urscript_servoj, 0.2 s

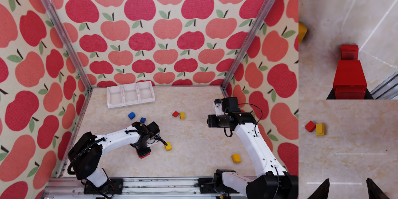R joints -1 67 61 -55 -1 0, 285 -307 185, 48 0 -88, -1 -100 -1, 60. L joints -51 92 60 -60 0 10, 166 101 65, -1 2 -100, -88 -48 0, 31. Camera -126 43 883, 64 2 -77, 0 -100 -2
servoj([-0.0258, 1.1724, 1.0589, -0.9532, -0.0176, -0.0033]) # right
rq_move(91) # right
servoj([-0.8878, 1.6023, 1.0467, -1.0411, -0.0041, 0.1695]) # left
rq_move(171) # left

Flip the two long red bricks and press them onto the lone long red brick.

servoj([-0.0219, 1.1740, 1.0640, -0.9543, -0.0161, 0.0015]) # right
rq_move(92) # right
servoj([-0.8846, 1.6141, 1.0440, -1.0124, 0.0063, 0.1825]) # left
rq_move(204) # left
